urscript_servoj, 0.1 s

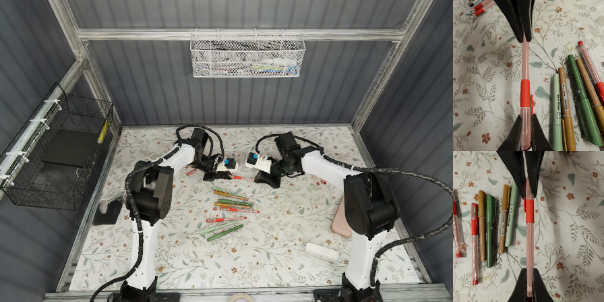R joints 20 113 81 -33 -31 -48, 392 -63 80, 15 61 -78, 97 -25 -1, 8. L joints -17 128 98 -44 47 86, 419 47 68, -4 -75 -67, -94 25 -22, 12. Camera -134 61 877, 64 -1 -77, -2 -100 -1
servoj([0.3494, 1.9693, 1.4116, -0.5825, -0.5340, -0.8304]) # right
rq_move(235) # right
servoj([-0.2990, 2.2288, 1.7091, -0.7668, 0.8224, 1.4936]) # left
rq_move(223) # left

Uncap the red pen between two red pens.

servoj([0.3210, 1.9631, 1.4172, -0.6955, -0.4574, -0.8289]) # right
rq_move(255) # right
servoj([-0.2550, 2.2162, 1.7187, -0.7864, 0.7380, 1.4896]) # left
rq_move(255) # left
